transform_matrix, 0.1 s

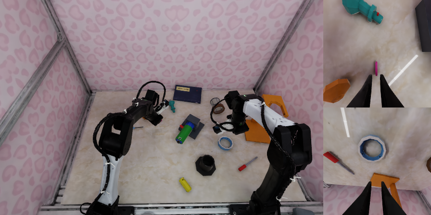R 352 -298 105, 3 -24 -97, 99 16 -1, 22. L 475 104 35, 27 -30 -91, -74 -67 0, 19. Camera -108 85 871, 63 -1 -78, -1 -100 0
right matrix: -0.156 0.987 0.027 0.352 0.957 0.158 -0.242 -0.298 -0.243 -0.012 -0.970 0.105; gripper: 0.022
left matrix: 0.614 -0.740 0.275 0.475 -0.675 -0.673 -0.301 0.104 0.408 -0.001 -0.913 0.035; gripper: 0.019

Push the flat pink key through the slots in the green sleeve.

right matrix: -0.156 0.987 0.027 0.352 0.957 0.158 -0.243 -0.298 -0.244 -0.012 -0.970 0.105; gripper: 0.021
left matrix: 0.615 -0.735 0.285 0.477 -0.669 -0.678 -0.305 0.103 0.417 -0.003 -0.909 0.022
